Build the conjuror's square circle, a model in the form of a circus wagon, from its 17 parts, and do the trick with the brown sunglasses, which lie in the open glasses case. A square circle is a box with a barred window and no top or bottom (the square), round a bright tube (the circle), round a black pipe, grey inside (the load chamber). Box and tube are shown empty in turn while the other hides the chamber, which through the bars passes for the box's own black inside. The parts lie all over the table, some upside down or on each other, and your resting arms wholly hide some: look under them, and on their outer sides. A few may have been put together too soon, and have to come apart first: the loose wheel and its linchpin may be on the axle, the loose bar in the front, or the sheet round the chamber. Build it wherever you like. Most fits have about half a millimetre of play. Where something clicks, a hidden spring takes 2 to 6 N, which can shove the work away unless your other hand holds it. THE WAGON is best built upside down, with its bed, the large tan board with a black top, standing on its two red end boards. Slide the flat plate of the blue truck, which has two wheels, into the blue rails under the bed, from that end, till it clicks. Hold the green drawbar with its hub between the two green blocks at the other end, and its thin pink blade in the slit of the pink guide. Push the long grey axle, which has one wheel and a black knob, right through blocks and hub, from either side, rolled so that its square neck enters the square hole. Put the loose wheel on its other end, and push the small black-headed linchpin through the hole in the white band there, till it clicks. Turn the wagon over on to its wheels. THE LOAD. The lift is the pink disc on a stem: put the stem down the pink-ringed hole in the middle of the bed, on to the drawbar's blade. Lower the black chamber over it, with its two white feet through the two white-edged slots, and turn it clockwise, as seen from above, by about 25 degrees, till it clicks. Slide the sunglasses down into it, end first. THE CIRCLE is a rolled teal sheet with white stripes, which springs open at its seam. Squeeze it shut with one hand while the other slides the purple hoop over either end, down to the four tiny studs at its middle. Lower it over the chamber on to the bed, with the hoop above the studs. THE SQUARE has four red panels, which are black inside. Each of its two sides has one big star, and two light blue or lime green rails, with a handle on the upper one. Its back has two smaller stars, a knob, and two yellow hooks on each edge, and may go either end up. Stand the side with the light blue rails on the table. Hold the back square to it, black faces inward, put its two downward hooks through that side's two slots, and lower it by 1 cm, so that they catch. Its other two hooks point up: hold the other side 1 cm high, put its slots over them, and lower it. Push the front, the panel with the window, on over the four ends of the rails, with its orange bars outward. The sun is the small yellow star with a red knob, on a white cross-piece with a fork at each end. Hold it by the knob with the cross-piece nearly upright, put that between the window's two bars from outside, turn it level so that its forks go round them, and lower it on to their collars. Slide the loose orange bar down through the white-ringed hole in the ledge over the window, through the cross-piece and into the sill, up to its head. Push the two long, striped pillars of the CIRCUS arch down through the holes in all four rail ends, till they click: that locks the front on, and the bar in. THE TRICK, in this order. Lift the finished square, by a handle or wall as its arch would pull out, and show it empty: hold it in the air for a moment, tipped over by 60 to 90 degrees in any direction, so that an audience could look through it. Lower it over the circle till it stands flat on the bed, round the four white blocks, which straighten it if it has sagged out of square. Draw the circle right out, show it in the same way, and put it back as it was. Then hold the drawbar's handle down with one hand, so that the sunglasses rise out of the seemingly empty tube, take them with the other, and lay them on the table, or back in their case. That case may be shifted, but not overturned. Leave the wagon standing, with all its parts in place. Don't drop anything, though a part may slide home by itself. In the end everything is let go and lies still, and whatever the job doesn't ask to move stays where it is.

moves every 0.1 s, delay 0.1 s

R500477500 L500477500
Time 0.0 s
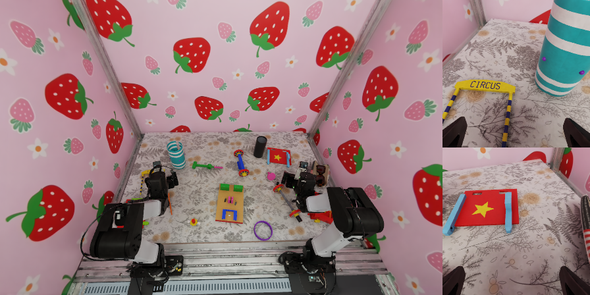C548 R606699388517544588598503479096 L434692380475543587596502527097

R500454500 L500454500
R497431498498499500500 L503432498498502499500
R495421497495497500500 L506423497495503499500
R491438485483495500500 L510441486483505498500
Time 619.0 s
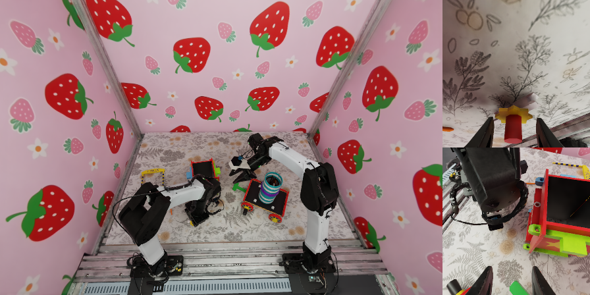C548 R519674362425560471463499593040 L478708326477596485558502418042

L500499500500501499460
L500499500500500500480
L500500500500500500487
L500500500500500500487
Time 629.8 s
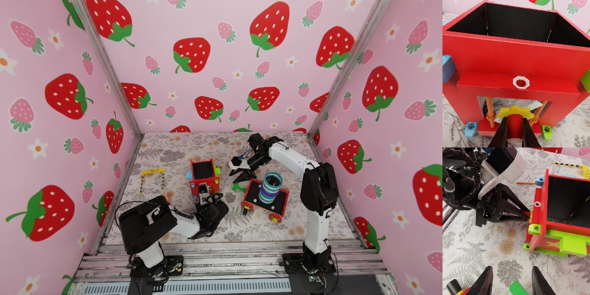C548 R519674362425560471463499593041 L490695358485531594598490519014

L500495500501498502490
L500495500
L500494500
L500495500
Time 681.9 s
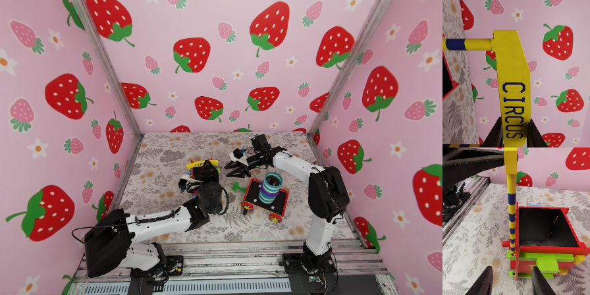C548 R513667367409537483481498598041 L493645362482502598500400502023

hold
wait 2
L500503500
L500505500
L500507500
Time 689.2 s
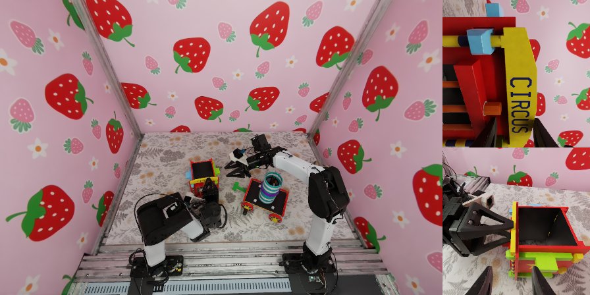C548 R513667367409537483481498598041 L494678360484501599502400502036

L499494487
L497493489
L497492490501498498500
L497493490
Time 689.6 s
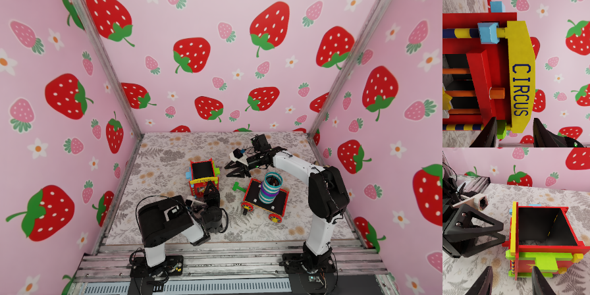C548 R513667367409537483481498598041 L495678357484501599502400502036

L497493490
L497496491
L497496495
L497495497
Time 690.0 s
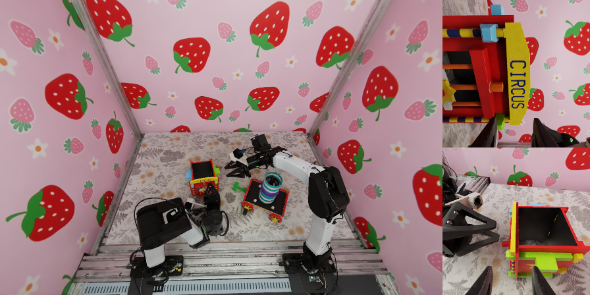C548 R513667367409537483481498598041 L495677354484501599502400501036

L497495499
L497495499
L498495499
L498495499
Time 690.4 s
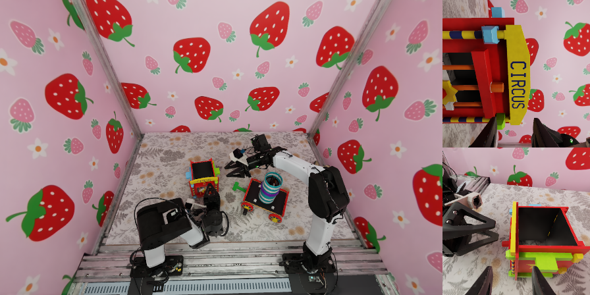C548 R513667367409537483481498598041 L495677354483501599502400501036

L498496499
L499498500
hold
hold
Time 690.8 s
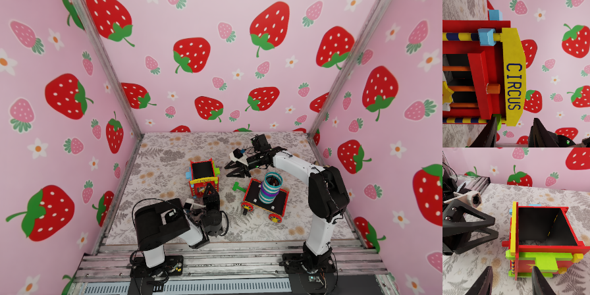C548 R513667367409537483481498598041 L494676354483501598500400501036

hold
L499495502494502504490
L498491504488505507490
L497488506483507509484
L500495508479509513489
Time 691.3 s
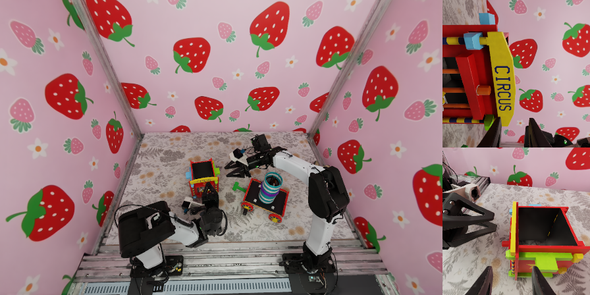C548 R513667367409537483481498598041 L493669354485505599500400505023

L501508508475510519487
L500515506473511521492
L498514505472510520500
L497510504472509517500
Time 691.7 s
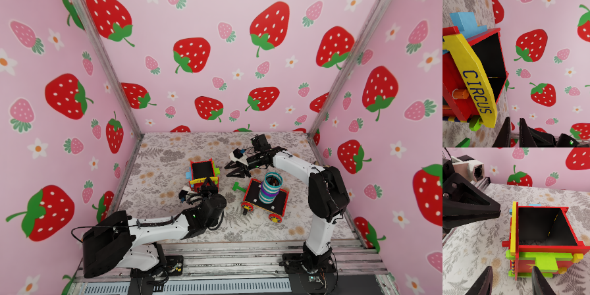C548 R513667367409537483481498598041 L493666357492523597515404524009

L496508502472508514500
L495507501471507512500
L493508499471506510500
L493508499470504509500
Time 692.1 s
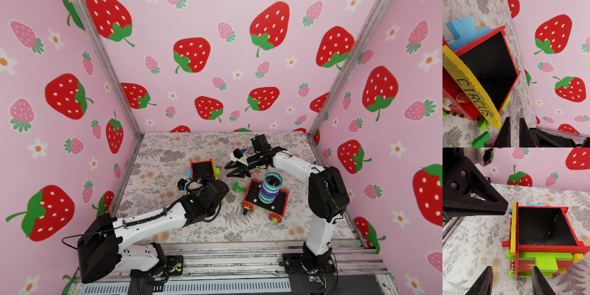C548 R513667367409537483481498598041 L493664359494542591526413542009

L494512498469503508500
L494515497469502507500
L493515495469500506500
L492514494469499505500
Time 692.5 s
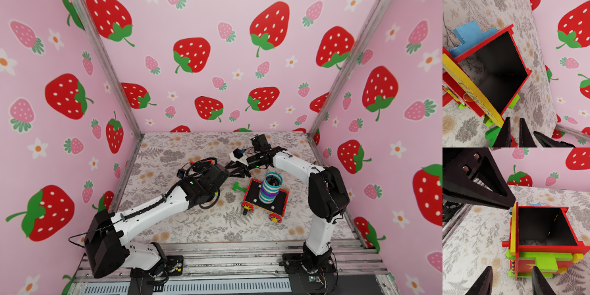C548 R513667367409537483481498598041 L492662361494563577532428561009

L492513494469497504491
L491513493469496503491
L491512492469495502500
L491512491469495502500
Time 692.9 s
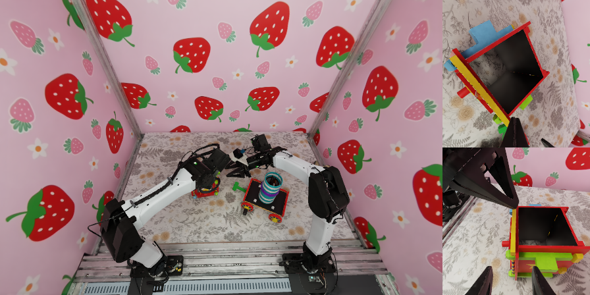C548 R513667367409537483481498598041 L492663363491580559532447578000

L491511490469494502500
L490511489469494502500
L490511488469494502500
L489510487469494503500
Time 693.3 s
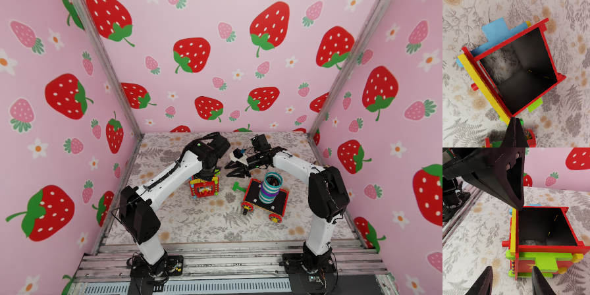C548 R513667367409537483481498598041 L491664365489592537529467590000

L490509485475495503500
L491508484482497503500
L492506483488498503500
L493504488492498502500
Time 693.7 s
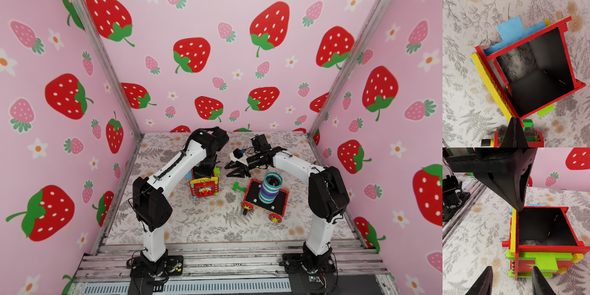C548 R513667367409537483481498598041 L490665364488598518526485595000

L495503492494498502500
L495503494495498502500
L496502496496498502500
L497503499497498501500
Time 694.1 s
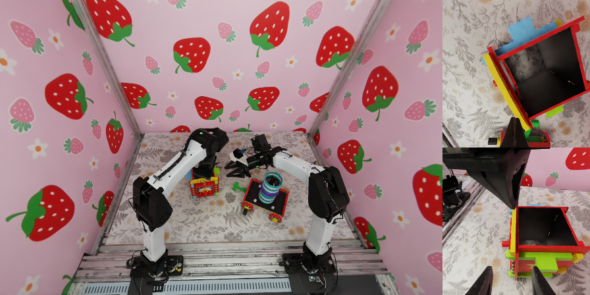C548 R513667367409537483481498598041 L489665362487598515526489596000

L498503500
hold
hold
hold
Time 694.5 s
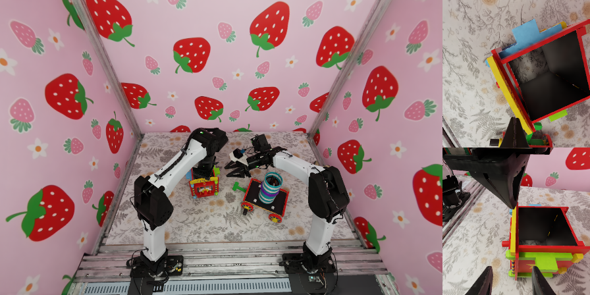C548 R513667367409537483481498598041 L489666362486598513525491596000

hold
L500508500
L500517501
L500519501
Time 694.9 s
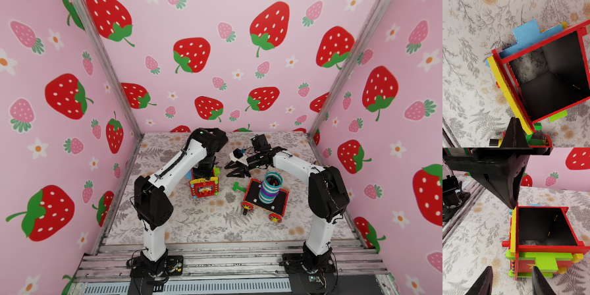C548 R513667367409537483481498598041 L488667362485598512525492597000

L501514502
L503511502501500499500
L502514499499500499500
L502522495495500500500
